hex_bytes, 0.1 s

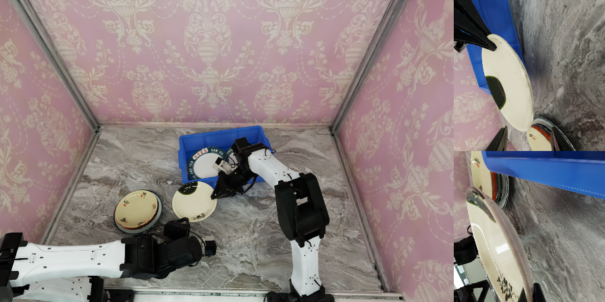R -49 770 415, -72 65 -25, 62 76 17, 5. L -134 740 296, 16 62 77, -14 79 -60, 40. Camera 886, -1 78 62, 100 1 0

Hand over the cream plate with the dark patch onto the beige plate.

7FD7FE802800800800FFF8047FE8377FB7F7806920
